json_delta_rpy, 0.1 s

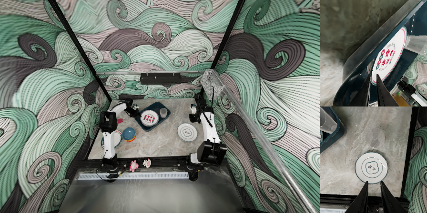R 298 -344 206, 32 3 -95, 9 -100 0, 27. L 436 147 69, 0 -57 -82, 7 -82 57, 15. Camera -135 -70 894, 65 0 -76, -1 -100 -1

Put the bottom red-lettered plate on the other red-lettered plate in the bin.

{"right": {"grip": 0.30}, "left": {"position": {"x": -2.0, "y": 2.2, "z": 8.4}, "rotation": {"roll": 0.2, "pitch": -0.3, "yaw": -0.2}, "grip": 0.15}}
